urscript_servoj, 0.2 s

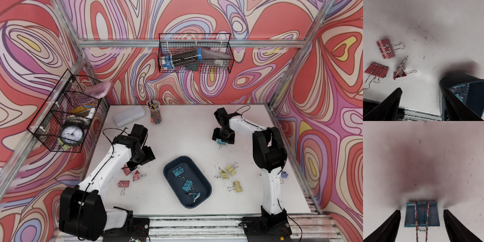R joints 19 127 95 -51 5 34, 432 -178 21, 16 -5 -99, -28 -96 1, 71. L joints -14 77 59 -61 -1 -40, 251 244 122, 19 -4 -98, 45 -88 13, 69. Camera -124 63 884, 64 0 -77, -1 -100 0
servoj([0.3265, 2.2084, 1.6655, -0.8977, 0.0930, 0.5913]) # right
rq_move(62) # right
servoj([-0.2364, 1.3364, 1.0319, -1.0691, -0.0122, -0.7034]) # left
rq_move(67) # left

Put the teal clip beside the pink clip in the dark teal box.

servoj([0.3274, 2.2108, 1.6600, -0.8951, 0.0885, 0.5811]) # right
rq_move(60) # right
rq_move(68) # left
